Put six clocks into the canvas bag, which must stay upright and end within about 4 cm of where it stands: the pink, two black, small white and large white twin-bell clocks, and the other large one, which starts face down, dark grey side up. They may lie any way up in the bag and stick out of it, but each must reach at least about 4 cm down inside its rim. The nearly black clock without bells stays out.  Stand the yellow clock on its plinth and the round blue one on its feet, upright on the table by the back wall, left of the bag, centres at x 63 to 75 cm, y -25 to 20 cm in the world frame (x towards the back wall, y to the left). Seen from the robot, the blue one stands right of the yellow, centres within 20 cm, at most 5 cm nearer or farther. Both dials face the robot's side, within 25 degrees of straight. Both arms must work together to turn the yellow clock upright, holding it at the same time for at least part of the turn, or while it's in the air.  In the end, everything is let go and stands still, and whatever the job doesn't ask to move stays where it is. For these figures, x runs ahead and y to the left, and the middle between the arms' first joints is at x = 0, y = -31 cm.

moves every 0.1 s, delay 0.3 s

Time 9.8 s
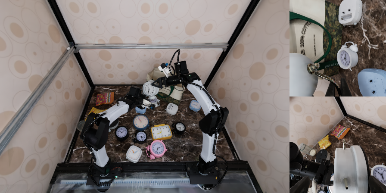C551 R518642397415546526549548573088 L510679388562560551473577442008

R491512509 L506495497502503499493
R493512508 L508495497502503499493
R494512507 L507495497502503499493
R497511507 L503497498
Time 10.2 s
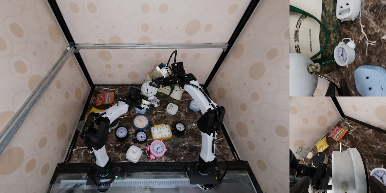C551 R515645400416546529551548572088 L508681389560562551474575440008

R500507507 L494499503
R502505507 L491501504498496500493
R502505505 L491501504498496500493
R501505503 L492501503498496500493
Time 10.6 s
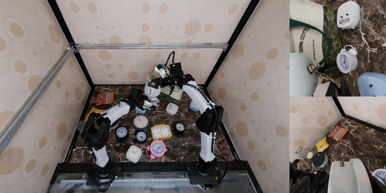C551 R513646400416546528550548572088 L513680386564559549471578444008

R501504502 L495501501498497501493
R501502501 L498501500
L498501499
hold
